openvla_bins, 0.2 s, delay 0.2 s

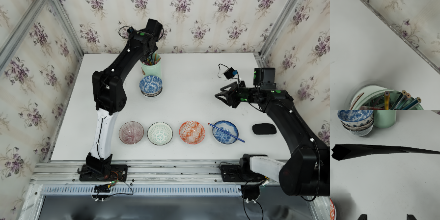R 238 -73 781, -61 -14 78, 65 -64 40, 37. L -108 -290 916, -24 -17 96, 75 -65 8, 17. Camera 818, -1 -52 -85

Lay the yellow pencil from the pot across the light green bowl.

128 128 128 128 128 128 105 131 131 137 128 128 128 36
